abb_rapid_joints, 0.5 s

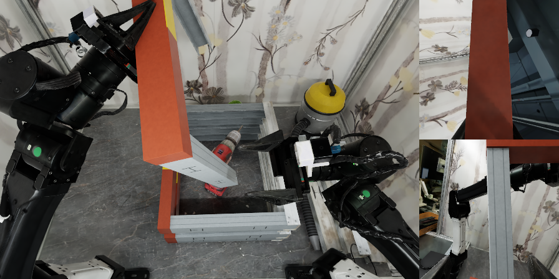R joints 31 53 58 18 -64 4, 126 -52 482, -13 98 16, 96 8 26, 79. L joints -27 76 109 -6 18 -98, 281 97 675, 62 -67 41, -30 27 91, 32. Camera -81 20 876, 57 -1 -82, -2 -100 -1
T_ROB_R: MoveAbsJ [30.5,53.2,58.3,17.5,-64.5,4.4], vmax, fine, tool0;
T_ROB_R: g_MoveTo 78.7;
T_ROB_L: MoveAbsJ [-27.5,76.1,108.8,-6.4,17.8,-97.7], vmax, fine, tool0;
T_ROB_L: g_MoveTo 32.5;

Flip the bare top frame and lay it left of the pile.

T_ROB_R: MoveAbsJ [29.7,53.7,57.5,19.3,-65.6,7.2], vmax, fine, tool0;
T_ROB_R: g_MoveTo 79.8;
T_ROB_L: MoveAbsJ [-15.4,80.9,127.5,-22.5,24.6,-68.5], vmax, fine, tool0;
T_ROB_L: g_MoveTo 0.0;
